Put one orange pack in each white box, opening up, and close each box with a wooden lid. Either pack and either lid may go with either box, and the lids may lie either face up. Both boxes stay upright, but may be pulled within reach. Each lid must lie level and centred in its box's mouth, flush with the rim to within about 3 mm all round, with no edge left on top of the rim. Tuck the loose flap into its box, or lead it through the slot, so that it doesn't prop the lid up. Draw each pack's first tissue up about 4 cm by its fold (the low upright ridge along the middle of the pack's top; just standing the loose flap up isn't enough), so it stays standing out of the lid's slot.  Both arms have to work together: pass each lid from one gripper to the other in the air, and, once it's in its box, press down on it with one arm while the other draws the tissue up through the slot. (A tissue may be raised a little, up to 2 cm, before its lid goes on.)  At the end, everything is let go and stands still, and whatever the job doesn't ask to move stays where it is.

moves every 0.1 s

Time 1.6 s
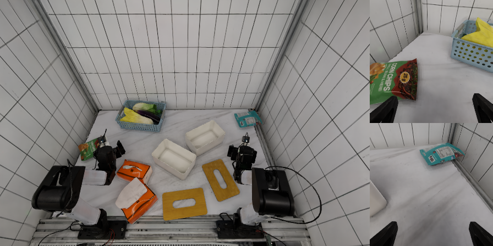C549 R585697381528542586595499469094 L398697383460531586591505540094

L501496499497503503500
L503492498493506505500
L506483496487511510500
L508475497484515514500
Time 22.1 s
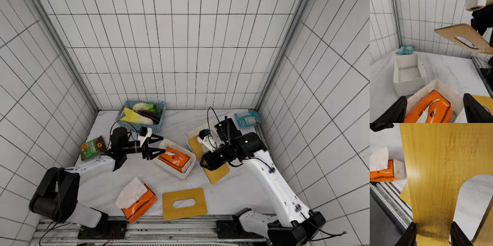C549 R521657338449583520573530562044 L480664362598507520520497402069

R445472513534473540490 L491460486510517482500
R448469514534476538490 L492465485510515485500
R452465513534478537490 L492469486510513488500
R457463512533480534490 L493476488510509492500
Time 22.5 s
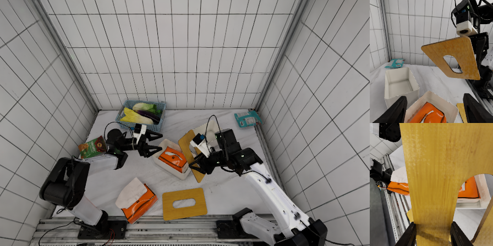C549 R508658339422559521549536580044 L479658360599493507507496400069

R461461510532481533490 L494480489509505495500
R465460507530483531490 L495482491509503497500
R468461504528484529490 L496486494508501498500
R471461503527486527490 L496489496507500498500
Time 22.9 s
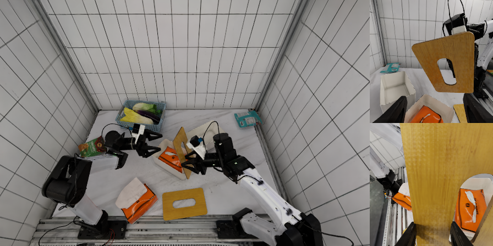C549 R499657340408535517529531591044 L479656358599490503503499400069

R473463503526486526490 L496490497506500499500
R476466502524488524490 L497491497505500499500
R478468501523489523490 L498493498504500499500
R481468499523490522490 L499494498503500499500
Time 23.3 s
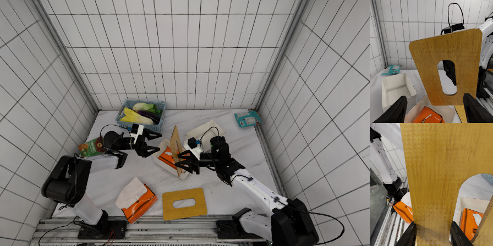C549 R493657341402517510514524596044 L478655358599489502503502400069

R482469499523490522490 L499495498
R486475498521492519490 L499496499
R488481497520493518490 L500498500
R494486496518495514490
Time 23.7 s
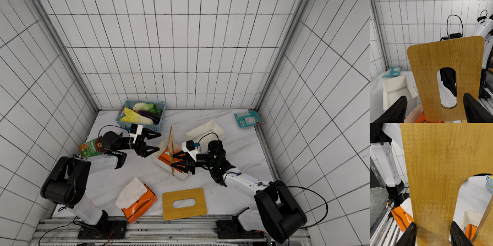C549 R488659341400504504504517598044 L478653357599489502503505400069

R497490497516497512490
R499484497514499509490
R500480498512500508490
R500477498511500507490
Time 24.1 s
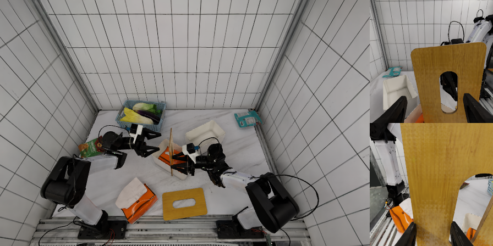C549 R488661341400500502502513599044 L478653357599489502503505400069

R500480499510500506490
R500483499508500505490
R500484499507501504490
R500487499506501504490
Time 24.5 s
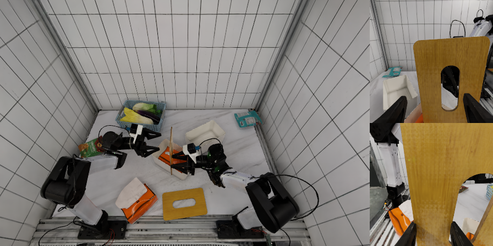C549 R488658340400497501501509600044 L478653357599489502503504400069

R500489500505501503490
R500491500504500502490
R500494500
R500496500
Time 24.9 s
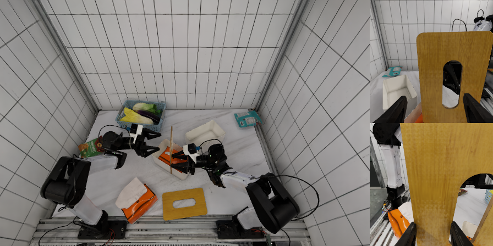C549 R488656340400495501501505600044 L478653357599489502503504400069

R500497501
R500498501
hold
hold
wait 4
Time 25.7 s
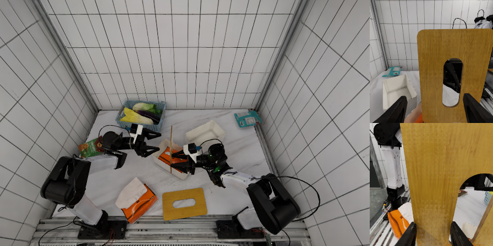C549 R488656340400495501501505600044 L478653357599489502503504400069

hold
hold
hold
hold
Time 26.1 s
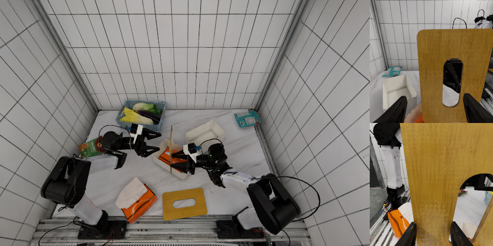C549 R488656340400495501501505600044 L478653357599489502503504400069

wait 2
L507500501
L514500502
L522500505499499499500
L529500505498498499500
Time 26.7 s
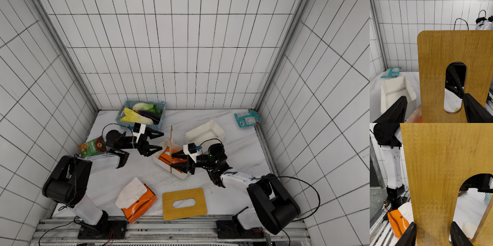C549 R488656340400495501501505600044 L482653358599488502502503400069

L527500505
L522500505
L517500505
L515501505
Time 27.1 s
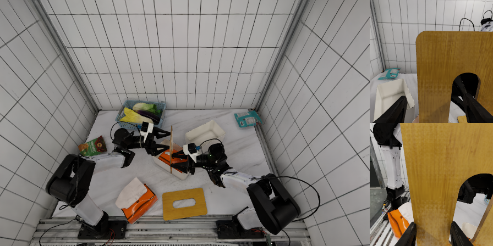C549 R488656340400495501501505600044 L489653359599488503503501400069

L510501503
L505500502
hold
hold
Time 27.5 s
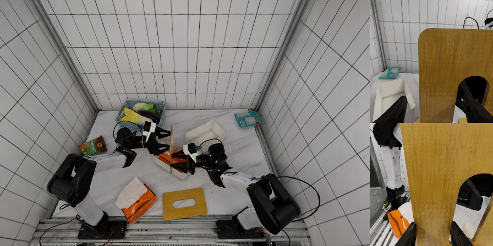C549 R488656340400495501501505600044 L491653359599489504504500400069

hold
hold
hold
hold
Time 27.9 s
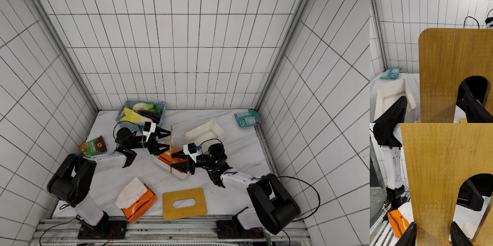C549 R488656340400495501501505600044 L491653360599488505505501400069

hold
L500499499501501500460
L500499499501501500460
L500500499501500500460
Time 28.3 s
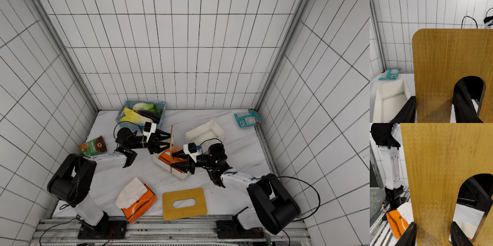C549 R488656340400495502502505600044 L491653359599488504504502400044

L499499501500500499460
L499500501500499500460
L499500501500500500460
hold
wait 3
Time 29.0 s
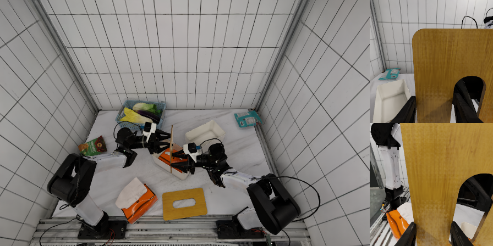C549 R488656340400495502502505600044 L491653359599488504504502400044

R499500499500500500521
R499500499500500500521
R499500499500500500519
hold
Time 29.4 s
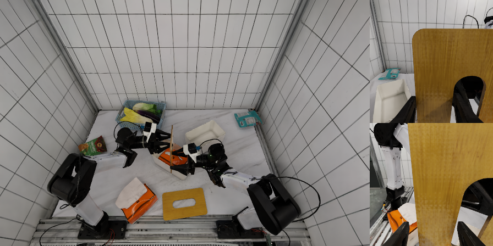C549 R488655339400495501501504600063 L492653359599489504504501400044

R500502502
R500503502
R507503502
R514503501
R529505501
R540508501499502497500
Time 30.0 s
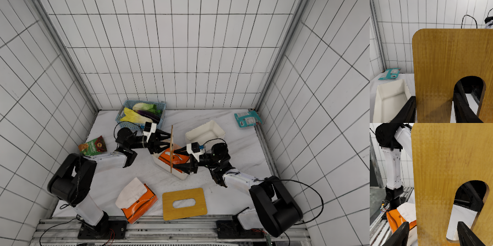C549 R493654341400494503503502600063 L492653359599489504504501400044

R538513501497503494500 L500501500496498500490
R529516499496503491500 L500502500491497501490
R521521500495504489500 L499507501478493504490
R519526504493506487500 L497511502465489506490
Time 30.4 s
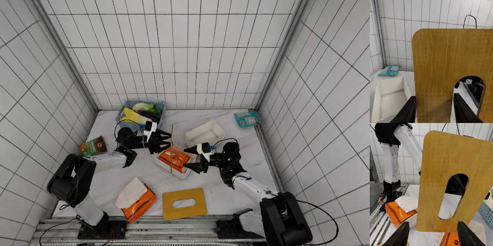C549 R503653341400499508508497600063 L491654360599491508507492401044

R519526508493508486500 L496515501455486508490
R519524510493508485500 L497520500448485509490
R521525510493508484488 L496528502443482511490
R522527510492507484488 L496534503440481512490
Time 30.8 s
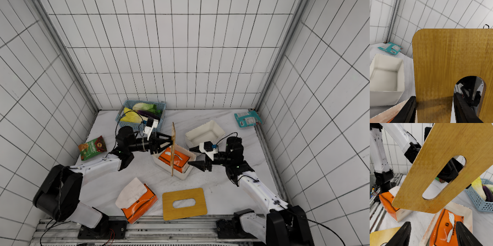C549 R508655345402511516515495599056 L491656360598505522521452415044

R524529508492506483477 L494534503441478513490
R524529506492505482483 L494530503443477514490
R525529506491503481472 L493526501446475516490
R526531505490502481481 L491525499448474517490
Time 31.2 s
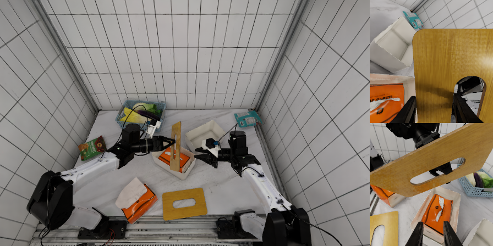C549 R514658350406526522521492598023 L491663362589533532544421457044

R529533504488499481481 L489528497449472519490
R530533501488496482490 L487531496450470521490
R532531500487493483494 L486536495451468524490
R532530497486490484500 L485542494451467527490
